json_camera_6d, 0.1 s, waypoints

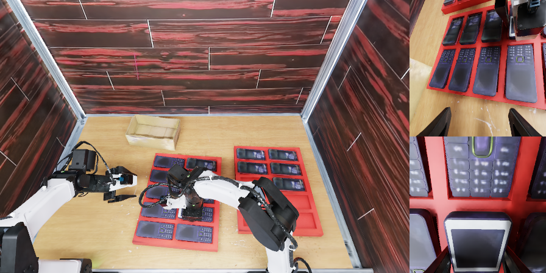R -45 276 857, -9 63 77, 5 -77 64, 54. L -258 176 833, 71 20 68, 7 94 -34, 65. Camera 879, -1 -63 -77
{"right": {"position": [-0.045, 0.276, 0.857], "rotation": [-0.995, -0.096, -0.035, 0.053, -0.770, 0.636], "gripper": 0.054}, "left": {"position": [-0.258, 0.176, 0.833], "rotation": [0.703, -0.289, -0.649, 0.069, 0.937, -0.343], "gripper": 0.065}}

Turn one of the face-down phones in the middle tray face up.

{"right": {"position": [-0.046, 0.276, 0.858], "rotation": [-0.995, -0.093, -0.039, 0.048, -0.777, 0.628], "gripper": 0.063}, "left": {"position": [-0.257, 0.176, 0.833], "rotation": [0.703, -0.292, -0.648, 0.076, 0.938, -0.340], "gripper": 0.064}}
